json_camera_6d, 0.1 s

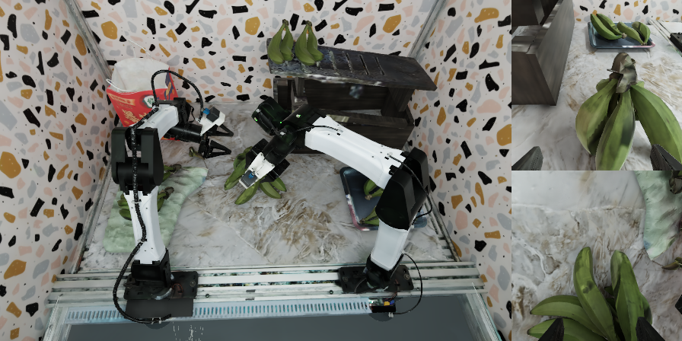R -1 7 788, -46 50 73, -71 -70 3, 55. L -87 -90 896, 94 23 24, -4 79 -62, 79. Camera 851, 0 -56 -83
{"right": {"position": [-0.001, 0.007, 0.788], "rotation": [-0.529, 0.507, -0.680, -0.713, -0.701, 0.032], "gripper": 0.055}, "left": {"position": [-0.087, -0.090, 0.896], "rotation": [0.334, -0.574, -0.748, -0.035, 0.785, -0.618], "gripper": 0.079}}

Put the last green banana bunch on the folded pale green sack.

{"right": {"position": [-0.001, 0.007, 0.788], "rotation": [-0.529, 0.507, -0.681, -0.713, -0.701, 0.032], "gripper": 0.054}, "left": {"position": [-0.100, -0.044, 0.955], "rotation": [0.254, -0.591, -0.766, -0.103, 0.771, -0.629], "gripper": 0.085}}
